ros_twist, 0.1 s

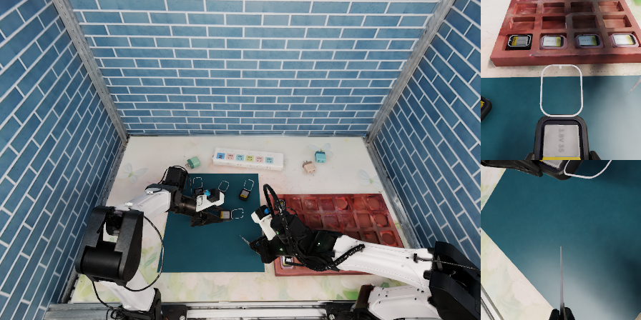R 180 6 106, 28 66 -70, 56 -70 -44, 3. L 284 115 105, 0 -86 -51, -100 0 0, 37. Camera -121 65 881, 64 -2 -77, -1 -100 2

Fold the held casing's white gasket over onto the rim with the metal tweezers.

right_twist: {linear: {x: 0.024, y: 0.009, z: 0.009}, angular: {x: 0.03, y: 0.01, z: -0.06}}
right_gripper: {position: 0.000}
left_twist: {linear: {x: 0.000, y: 0.000, z: 0.000}, angular: {x: 0.00, y: 0.00, z: 0.00}}
left_gripper: {position: 0.029}
